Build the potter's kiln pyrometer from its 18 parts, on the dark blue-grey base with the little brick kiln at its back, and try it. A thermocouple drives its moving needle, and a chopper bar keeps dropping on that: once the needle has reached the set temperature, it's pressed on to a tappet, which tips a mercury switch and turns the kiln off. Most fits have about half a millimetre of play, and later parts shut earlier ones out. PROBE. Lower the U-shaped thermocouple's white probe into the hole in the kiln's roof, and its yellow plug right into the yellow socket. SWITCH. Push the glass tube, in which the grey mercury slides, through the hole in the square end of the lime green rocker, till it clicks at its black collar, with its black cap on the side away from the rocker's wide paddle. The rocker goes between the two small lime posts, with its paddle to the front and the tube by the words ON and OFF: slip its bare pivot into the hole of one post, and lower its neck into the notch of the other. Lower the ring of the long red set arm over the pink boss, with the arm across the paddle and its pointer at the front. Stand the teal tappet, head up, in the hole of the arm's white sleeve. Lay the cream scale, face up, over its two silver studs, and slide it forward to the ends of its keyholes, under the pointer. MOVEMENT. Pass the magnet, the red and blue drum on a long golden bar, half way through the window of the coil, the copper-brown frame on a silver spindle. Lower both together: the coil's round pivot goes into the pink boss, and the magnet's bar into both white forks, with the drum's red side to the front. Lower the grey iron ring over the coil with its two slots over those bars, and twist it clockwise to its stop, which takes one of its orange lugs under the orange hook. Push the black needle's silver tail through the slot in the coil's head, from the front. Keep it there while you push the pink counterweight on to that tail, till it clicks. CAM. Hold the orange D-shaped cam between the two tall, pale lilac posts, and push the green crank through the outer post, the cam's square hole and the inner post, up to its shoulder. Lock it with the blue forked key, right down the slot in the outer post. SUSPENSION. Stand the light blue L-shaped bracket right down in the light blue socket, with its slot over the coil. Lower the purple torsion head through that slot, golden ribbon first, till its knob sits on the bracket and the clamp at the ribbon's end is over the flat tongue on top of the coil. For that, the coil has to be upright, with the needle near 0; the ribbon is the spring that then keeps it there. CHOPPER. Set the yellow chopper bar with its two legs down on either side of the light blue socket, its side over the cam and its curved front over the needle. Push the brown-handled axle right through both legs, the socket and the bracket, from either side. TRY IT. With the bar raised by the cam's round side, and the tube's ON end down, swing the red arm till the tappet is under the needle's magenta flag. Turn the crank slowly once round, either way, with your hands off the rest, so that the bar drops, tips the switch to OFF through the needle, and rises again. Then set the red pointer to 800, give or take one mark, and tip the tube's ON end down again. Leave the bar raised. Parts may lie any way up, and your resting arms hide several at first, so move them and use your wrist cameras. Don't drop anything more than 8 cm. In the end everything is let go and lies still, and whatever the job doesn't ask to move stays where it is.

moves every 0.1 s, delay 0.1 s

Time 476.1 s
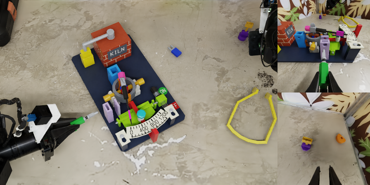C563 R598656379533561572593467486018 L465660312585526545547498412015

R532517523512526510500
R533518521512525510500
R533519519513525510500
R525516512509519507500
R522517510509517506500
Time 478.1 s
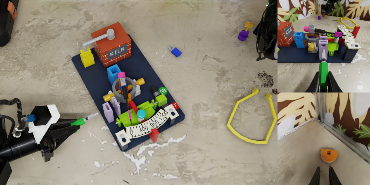C563 R615667394556552565576500435018 L466659312586525544546497411015

R506515497498503499500
R505514497497502499500
R503509497
R502503498
hold
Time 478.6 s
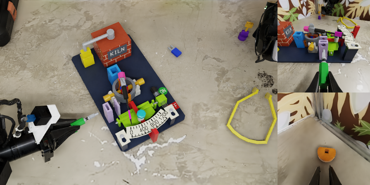C563 R617671393558553563574498433018 L466659312586526544546497411015

hold
hold
R500501502500498500540
R500502504500497500540
R501502505500497500531
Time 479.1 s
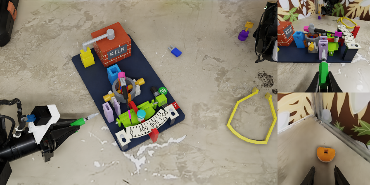C563 R617670393558552562574498433047 L466659312586526544546497411015

R502504505500497500511
R501505506500496500506
R501505506500496500500
R501504507500496500500
R501504507501496500500
